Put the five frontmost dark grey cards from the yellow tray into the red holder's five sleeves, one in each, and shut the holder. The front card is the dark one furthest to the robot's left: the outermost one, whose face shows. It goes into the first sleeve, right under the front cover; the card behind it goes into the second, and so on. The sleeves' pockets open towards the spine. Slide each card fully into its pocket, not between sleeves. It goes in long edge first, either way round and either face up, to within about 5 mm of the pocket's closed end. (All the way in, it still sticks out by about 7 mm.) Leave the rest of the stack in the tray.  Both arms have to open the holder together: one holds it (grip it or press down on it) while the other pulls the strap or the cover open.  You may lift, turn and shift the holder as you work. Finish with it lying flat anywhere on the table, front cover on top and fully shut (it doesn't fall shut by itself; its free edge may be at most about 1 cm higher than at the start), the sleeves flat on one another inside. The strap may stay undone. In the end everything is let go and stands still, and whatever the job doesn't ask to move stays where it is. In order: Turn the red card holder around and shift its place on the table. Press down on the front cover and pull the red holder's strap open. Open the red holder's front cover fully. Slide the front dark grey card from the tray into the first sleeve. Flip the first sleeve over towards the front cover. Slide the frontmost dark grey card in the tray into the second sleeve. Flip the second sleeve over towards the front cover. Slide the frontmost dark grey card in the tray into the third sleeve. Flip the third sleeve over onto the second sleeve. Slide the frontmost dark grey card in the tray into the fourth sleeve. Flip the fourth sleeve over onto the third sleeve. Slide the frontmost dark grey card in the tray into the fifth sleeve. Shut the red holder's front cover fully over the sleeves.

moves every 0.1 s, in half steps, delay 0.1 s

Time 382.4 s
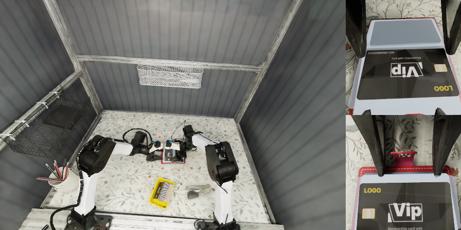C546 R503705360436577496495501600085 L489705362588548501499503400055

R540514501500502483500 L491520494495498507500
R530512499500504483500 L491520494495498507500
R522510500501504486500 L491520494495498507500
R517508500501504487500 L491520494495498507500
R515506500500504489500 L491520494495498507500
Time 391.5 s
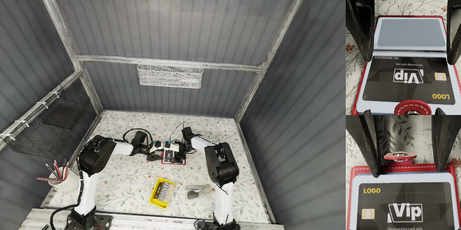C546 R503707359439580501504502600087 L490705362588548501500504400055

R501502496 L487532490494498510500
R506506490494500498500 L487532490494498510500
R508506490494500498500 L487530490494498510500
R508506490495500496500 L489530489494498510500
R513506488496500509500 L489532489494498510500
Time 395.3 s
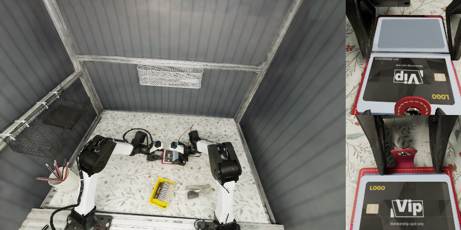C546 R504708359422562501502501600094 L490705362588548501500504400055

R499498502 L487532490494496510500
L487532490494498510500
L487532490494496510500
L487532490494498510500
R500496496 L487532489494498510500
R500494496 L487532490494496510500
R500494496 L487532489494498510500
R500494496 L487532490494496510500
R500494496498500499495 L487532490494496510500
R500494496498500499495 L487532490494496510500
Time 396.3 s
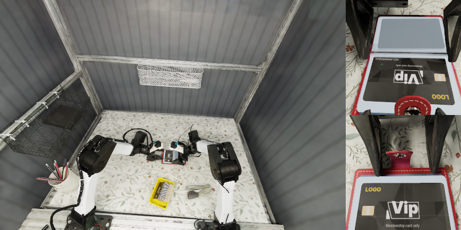C546 R504708360422562502503500600093 L490705362588548501500504400055

R499494497 L487532490494496510500
R500496500 L487532490494496510500
R500498500 L487532490494496510500
R500500500 L487532490494496510500
L487532490494496510500
L487532490494496510500
L487532490494498510500
L487532490494496510500
L487532490494496510500
L487532489494498510500
L487532490494496510500
L487532490494496510500
L487532490494496510500
L487532490494498510500
L487532490494496510500
L487532490494496510500
L487532489494498510500
R500500500502500501495 L487532490494496510500
R500500500500500500495 L487532490494496510500
R500500500502500501495 L487532490494496510500
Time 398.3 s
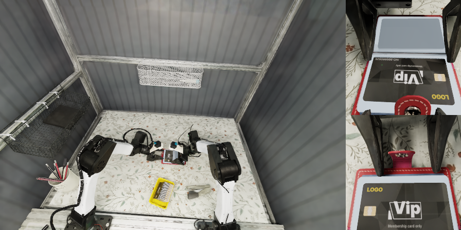C546 R504708359422562501503501600086 L490705362588548501500504400055

R500500500502500501495 L487532490494496510500
R500500500502500501495 L487532490494496510500
R500500500500500500495 L487532490494498510500
R500500500500500500508 L487532490494496510500
L487532490494496510500
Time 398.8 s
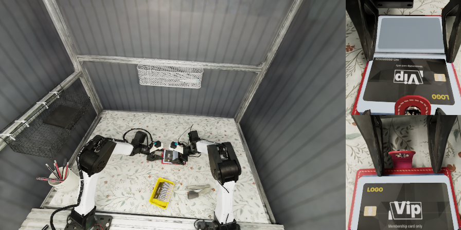C546 R504708359422562502503501600084 L490705362588548501500504400055

L487532490494498510500
L487532490494496510500
L487532490494498510500
L487532489494498510500
L487532490494496510500
L487532489494498510500
L487532490494496510500
L487532490494496510500
L487532490494496510500
L487532490494496510500
L487532490494496510500
R502494501500500504500 L487532490494496510500
R503490499501500509500 L487532490494496510500
R504486500500500515500 L487532490494496510500
R504482500501498520500 L487532490494496510500
R503482499502498518500 L487532490494496510500
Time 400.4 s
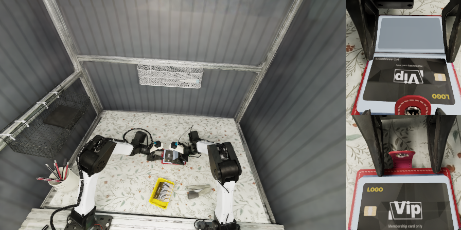C546 R504708359421561502503501600085 L490705362588548501500504400055

R501484498501498513500 L487532490494496510500
R499486497500498511500 L487532490494496510500
R499486497501498509500 L487532490494496510500
R499486497501498509500 L487532490494496510500
R501486498499498508500 L487532490494496510500
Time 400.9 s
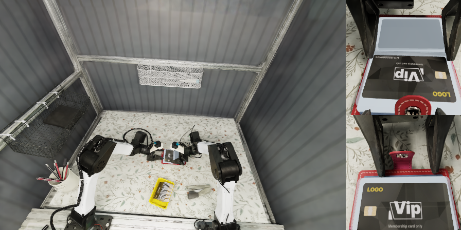C546 R504708359419558502503500600085 L490705362588548501500504400055

R499486497500498506500 L487532490494496510500
R498488499500498506500 L487532490494496510500
R498490499 L487532490494496510500
R496490499 L487532490494496510500
R496492499 L487532490494496510500
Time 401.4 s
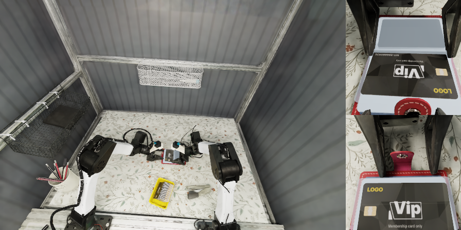C546 R504707359417556502503501600085 L490705362588548501500504400055

R498494499 L487532490494498510500
R500496500 L487532490494498510500
R500496500 L487532490494498510500
L487532489494498510500
L487532489494498510500
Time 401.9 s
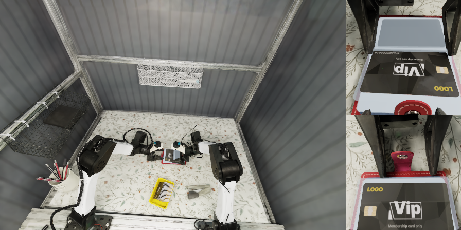C546 R504706359417555502503501600085 L490705362588548501500504400055

L487532489494498510500
L487532490494498510500
R497502501501498496500 L487530490494498510500
R496506500501498492500 L487532489494498510500
R494508500500496489500 L487530489494498510500
R494514500500496485500 L487530489494498510500
R490514498501496487500 L487530490494498510500
R486514497501498492500 L487530490494498510500
R484512496500498494500 L487530489492498510500
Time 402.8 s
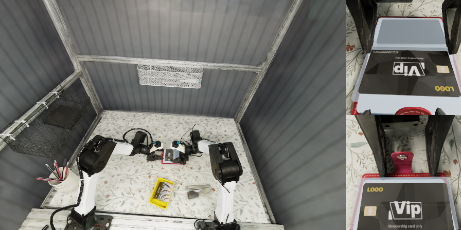C546 R504706359418557501502501600085 L490705362588548502500504400055

R483510495 L487530489492498510500
R481508495501496496500 L487530489494498510500
R479506494 L489530489494498510500
R479506494 L489530489494498510500
R481506495 L487530490494498510500
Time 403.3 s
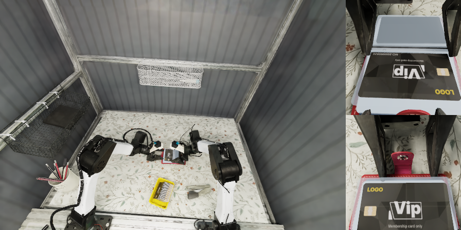C546 R503706359418558501501500600085 L490705362588548502500504400055

R481506495 L487530490494498510500
R483506495 L487530490494498510500
R483506495 L489530489494498510500
R483506495 L489530489494498510500
R483506495 L487530490494498510500
R484504496 L487530490494498510500
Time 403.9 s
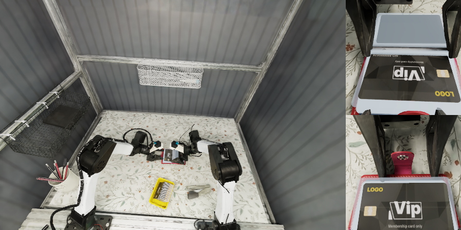C546 R503706359419558501501500600085 L490705362588548502500504400055

R485504494 L487530490494498510500
R485504494 L489530489494498510500
R485504494 L489530489494498510500
R487504495 L487530490494498510500
R487504495 L488530491494498510500
R487504495 L489530489494498510500
